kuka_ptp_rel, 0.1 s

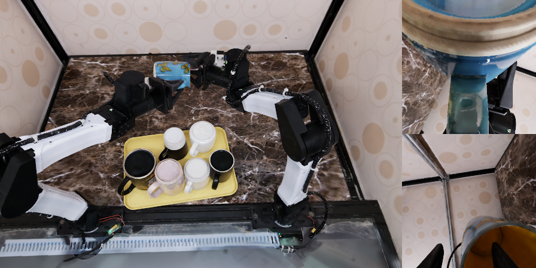R joints 23 104 62 37 -35 95, 436 -9 240, 52 85 -6, -15 2 -99, 54. L joints -37 82 52 14 8 -102, 351 12 235, 67 -68 -28, 37 -1 93, 18. Camera -167 -45 821, 51 -1 -86, -3 -100 -1

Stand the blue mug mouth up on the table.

R: GRIP(54.5)
L: GRIP(0.0)
